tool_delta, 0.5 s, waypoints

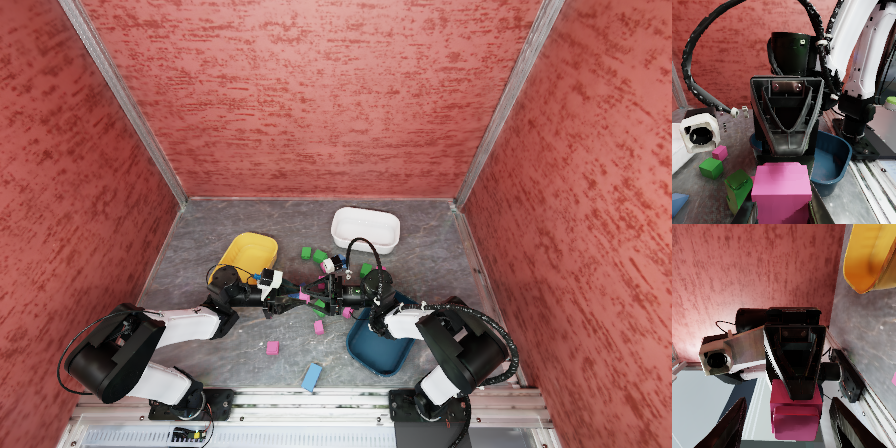R -71 697 329, -100 -2 0, -2 100 1, 61. L -86 703 332, 100 2 1, 1 -1 -100, 31. Camera 906, 0 78 63, 100 0 0

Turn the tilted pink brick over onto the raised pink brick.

R499506500499501501501 L499501500500500500469
